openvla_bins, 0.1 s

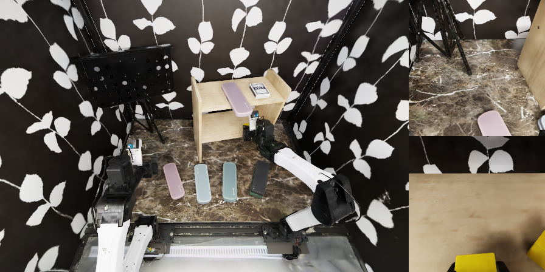R 223 -48 871, -18 -45 87, 98 -13 13, 27. L -238 84 658, -1 -42 91, 100 0 1, 90. Camera 887, 1 -64 -77

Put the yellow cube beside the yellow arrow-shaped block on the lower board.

128 130 131 127 128 128 0 128 128 128 128 128 128 243
